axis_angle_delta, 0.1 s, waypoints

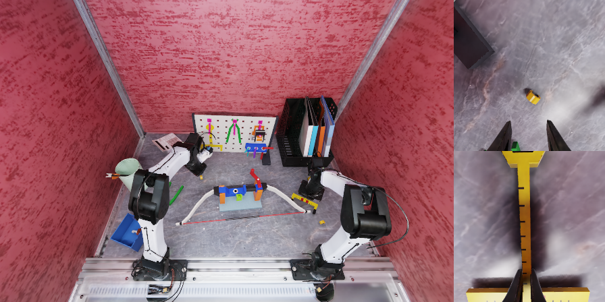R 308 -347 16, 11 -8 -99, -50 -87 2, 8. L 416 190 82, 24 -11 -96, -63 -77 -7, 39. Camera -111 64 879, 63 -2 -77, -1 -100 2

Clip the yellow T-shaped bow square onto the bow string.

right position: 0.4 0.4 -0.2; rotation: 0.42 -0.89 -0.18 1.0; gripper: 0.0
left position: 0.0 0.0 -0.2; rotation: -0.22 0.08 -0.97 19.4; gripper: 4.1
